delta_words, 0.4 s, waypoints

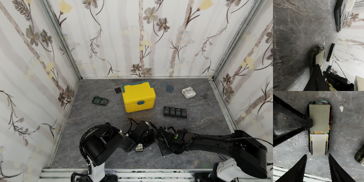R 162 868 268, -6 98 19, 95 0 31, 54. L 117 876 337, 77 58 26, 54 -81 22, 0. Camera 904, -1 78 63, 100 2 0

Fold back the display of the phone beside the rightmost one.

R right 6 down 6 near 2 tipaway 0 close 1 L right 6 up 5 away 3 tipaway 1
